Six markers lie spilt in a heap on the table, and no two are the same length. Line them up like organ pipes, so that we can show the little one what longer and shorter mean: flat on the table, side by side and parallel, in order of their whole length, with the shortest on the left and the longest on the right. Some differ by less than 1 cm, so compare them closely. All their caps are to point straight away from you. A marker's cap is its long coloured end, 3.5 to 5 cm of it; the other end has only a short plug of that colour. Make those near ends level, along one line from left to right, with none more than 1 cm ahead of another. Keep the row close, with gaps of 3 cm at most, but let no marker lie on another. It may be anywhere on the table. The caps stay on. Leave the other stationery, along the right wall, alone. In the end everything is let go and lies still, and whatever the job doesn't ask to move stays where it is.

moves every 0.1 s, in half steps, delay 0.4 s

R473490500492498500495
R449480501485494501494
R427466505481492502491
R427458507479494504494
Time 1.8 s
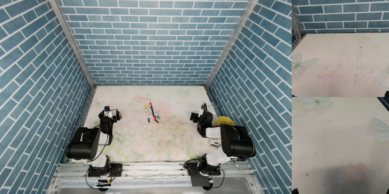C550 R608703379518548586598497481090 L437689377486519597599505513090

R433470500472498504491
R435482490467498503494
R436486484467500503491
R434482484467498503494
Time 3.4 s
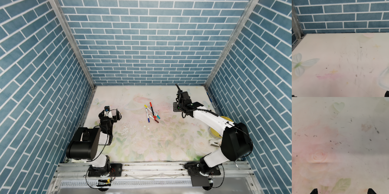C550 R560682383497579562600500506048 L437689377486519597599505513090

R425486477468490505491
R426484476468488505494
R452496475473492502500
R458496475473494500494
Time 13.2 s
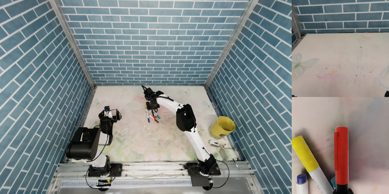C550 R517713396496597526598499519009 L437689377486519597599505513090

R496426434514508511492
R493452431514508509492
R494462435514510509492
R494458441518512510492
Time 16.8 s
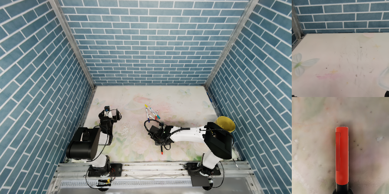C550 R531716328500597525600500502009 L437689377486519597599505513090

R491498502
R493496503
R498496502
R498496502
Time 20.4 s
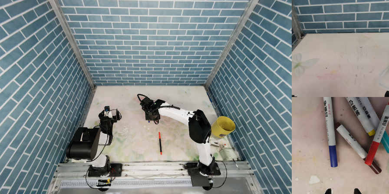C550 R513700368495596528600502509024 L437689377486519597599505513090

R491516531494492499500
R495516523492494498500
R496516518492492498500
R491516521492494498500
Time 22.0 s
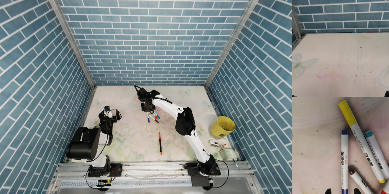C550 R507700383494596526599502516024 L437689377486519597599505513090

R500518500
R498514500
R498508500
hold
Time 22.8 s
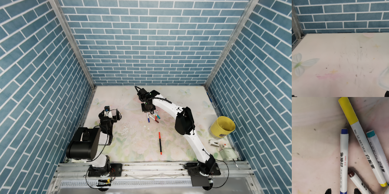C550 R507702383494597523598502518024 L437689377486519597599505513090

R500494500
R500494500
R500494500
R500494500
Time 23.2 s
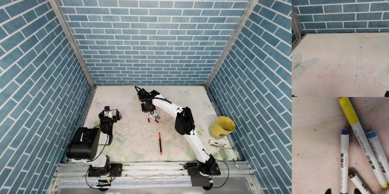C550 R507703384494597523598502518024 L437689377486519597599505513090

R500494500
R501518506497502497500
R499536512495502495500
R499538512495502495500
R504550509493502494500
R507546508495502497500
R504538511
R502538511
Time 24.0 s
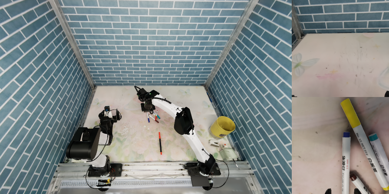C550 R505705385494597523598502518024 L437689377486519597599505513090

R501538506
R501542504
R502540502
R501538504
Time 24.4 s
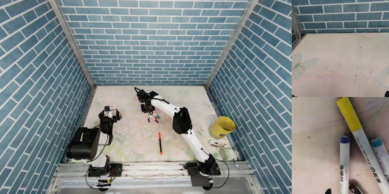C550 R506709386495598522599501517024 L437689377486519597599505513090

R501536504
R503538503
R504534501
R504528501
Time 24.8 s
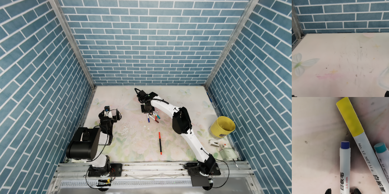C550 R506711387495598522599501517024 L437689377486519597599505513090

R502522500
R502520500
R502520500
R502520500
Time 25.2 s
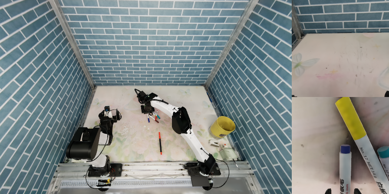C550 R506714387495598521599501517024 L437689377486519597599505513090

R502518500
R502512500
hold
hold
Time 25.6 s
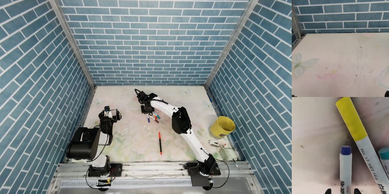C550 R506715387495598521599501517024 L437689377486519597599505513090

hold
R500502502498500500477
R500502502500500500477
R500502498498500498491
R503500497498500498491
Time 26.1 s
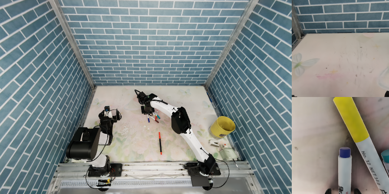C550 R506716387496598520599500517024 L437689377486519597599505513090

R503472497502500500491
R500442498505498503491
R501420484507490504491
R502400470508482502491
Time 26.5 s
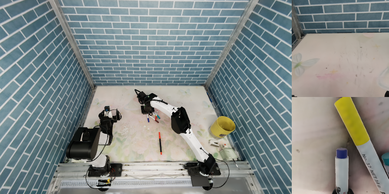C550 R506716388495598520599501517010 L437689377486519597599505513090

R503400447505468497491
R502406437503458497491
R499426422498450491491
R499446412494446490491
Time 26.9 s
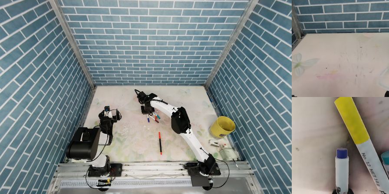C550 R507716387496598519598500519010 L437689377486519597599505513090

R499456412492444490491
R503456413490444490491
R502450416491444494491
R502448416491444496491
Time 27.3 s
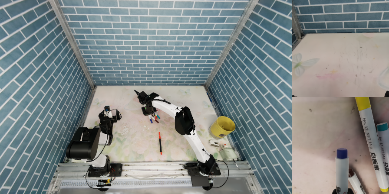C550 R509708378498599517593496536010 L437689377486519597599505513090

R505450413491444496491
R503450413488444497491
R502454435492424498491
R499456459496402499491
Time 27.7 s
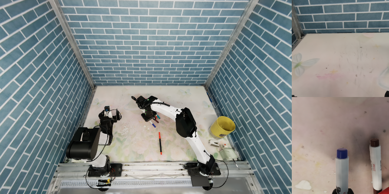C550 R510709366502600509580493559010 L437689377486519597599505513090

R500456480498386500491
R501456486500378500491
R499456485500374502491
R499456487500370502491
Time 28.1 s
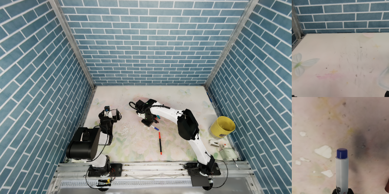C550 R510708356504600503558495581010 L437689377486519597599505513090

R499458487500370502491
R499458487500368502491
R499456487500386502491
R499456487502402502491
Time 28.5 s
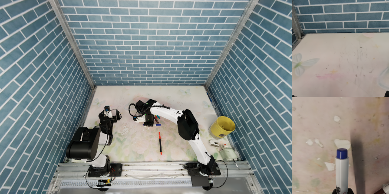C550 R511708355505600502499498600010 L437689377486519597599505513090

R502456462496420501491
R503458437492430500491
R506456415488436499491
R507456403484438500491
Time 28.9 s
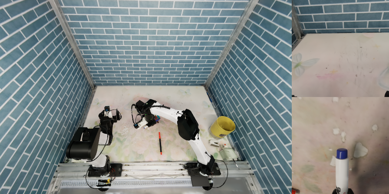C550 R511708355505600502446501584010 L437689377486519597599505513090

R509456402481440502491
R511458404479442502491
R513460403477444501491
R514462401477444501491
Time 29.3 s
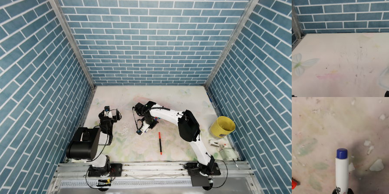C550 R511708349507600500425505565010 L437689377486519597599505513090

R516462399477444501491
R518462398475444503491
R517468401474446505491
R519474402474448505491
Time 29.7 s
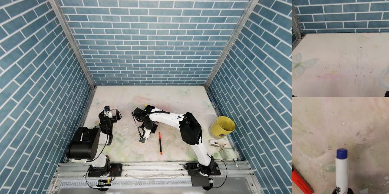C550 R512707336509599492408512538010 L437689377486519597599505513090

R519492424481460504491
R514504444485474505491
R508504465490484506491
R503502478494492507491
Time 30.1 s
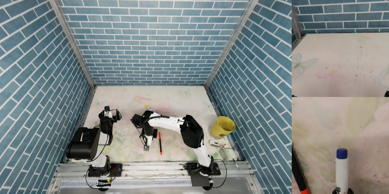C550 R513708323513598484402515512010 L437689377486519597599505513090

R498500483496494507491
R500502484497496505491
R502500482
R504502482
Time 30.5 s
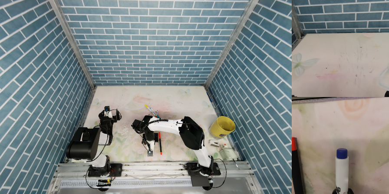C550 R515712318515597480401515501010 L437689377486519597599505513090

R506500481
R506502481
R506504481
R506500481494498499491
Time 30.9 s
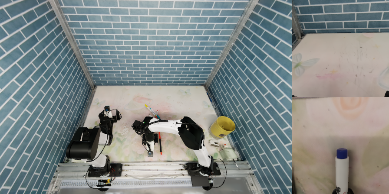C550 R514715319513597481401513500010 L437689377486519597599505513090

R506498481495498497491
R508496481495498497491
R508496481495498497491
R508496481495498497491
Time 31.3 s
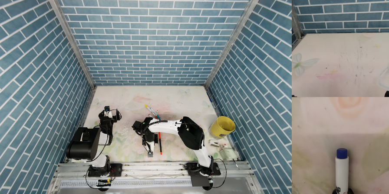C550 R514716319512598481401512500010 L437689377486519597599505513090

R508496481495498497491
R508496481495498497491
R508496483
R508498483
R509498486
R508496490
R508498490
R508498490
R508498493
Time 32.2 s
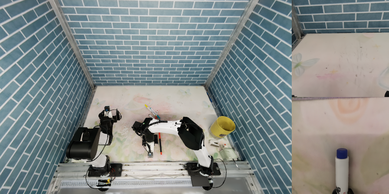C550 R514716318512597481401512499010 L437689377486519597599505513090

R507498497
R506498499
R504498501
R504498501
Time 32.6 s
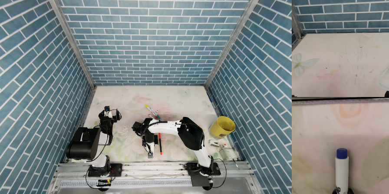C550 R514716317512597480401512499010 L437689377486519597599505513090

hold
hold
R499498504
hold
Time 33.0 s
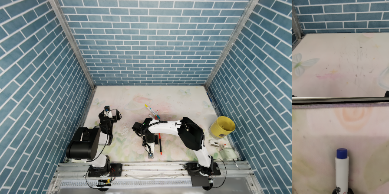C550 R515716316513597479401513499010 L437689377486519597599505513090

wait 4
R499496504502502500516
R497496503502502500516
R497490503502502500513
R489486506
R489458506
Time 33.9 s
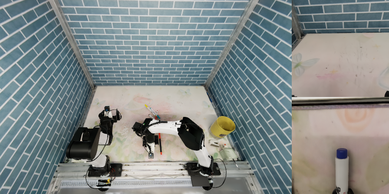C550 R515716316514597479401514498011 L437689377486519597599505513090

R488430508503502505500
R487410520507504508500
R489400532510506508500
R501422553513510505500
